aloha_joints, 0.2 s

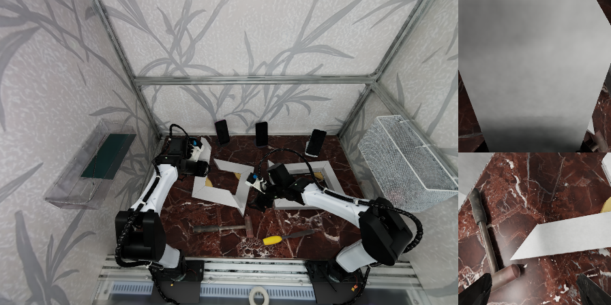R joints 38 92 57 -20 -27 -17, 265 -4 117, 13 67 -73, 91 -38 -19, 83. L joints -3 88 72 -43 23 6, 375 219 181, 42 -42 -80, -34 -89 29, 59. Camera -89 80 892, 62 3 -79, 1 -100 -3
[-0.050, 1.542, 1.261, -0.754, 0.403, 0.110, 0.64, 0.660, 1.605, 0.994, -0.346, -0.467, -0.292, 0.91]

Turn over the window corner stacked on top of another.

[-0.018, 1.768, 1.452, -1.064, 0.161, 0.084, 0.48, 0.712, 1.698, 1.159, -0.529, -0.318, -0.656, 0.92]
